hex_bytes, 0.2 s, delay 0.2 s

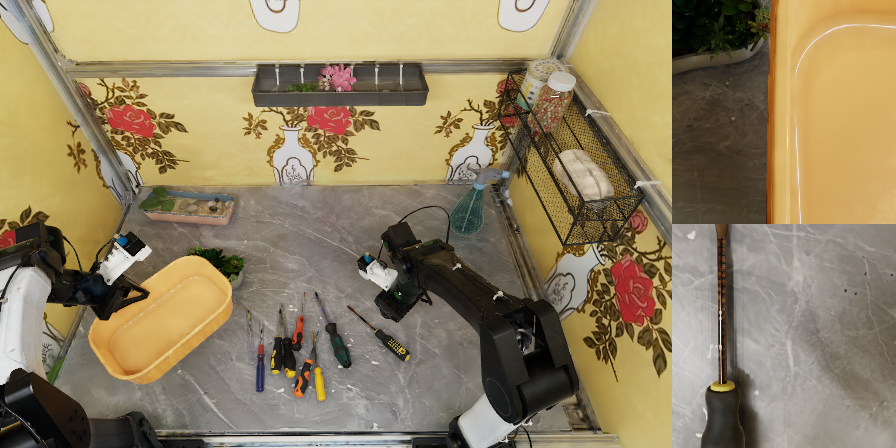R 118 803 417, -15 98 12, 69 1 73, 45. L -389 679 382, 46 82 35, 73 -12 -67, 3. Camera 889, -1 77 63, 100 1 0

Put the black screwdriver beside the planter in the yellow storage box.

7D780B8348037FA7FE84A800800800800800800FF4
